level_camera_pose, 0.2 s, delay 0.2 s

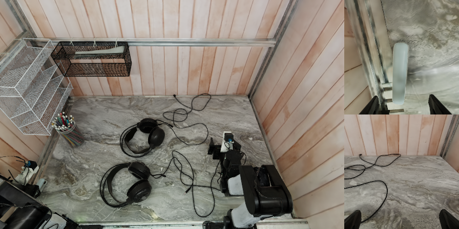R 238 782 480, 3 20 98, 100 -1 -3, 94. L -579 826 255, -6 96 26, 98 10 -16, 63. Camera 889, 0 78 63, 100 -1 0
R560696370503520598600499497094 L355706314494596526598510484063

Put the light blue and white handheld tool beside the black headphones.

L354710317495596527597511480050
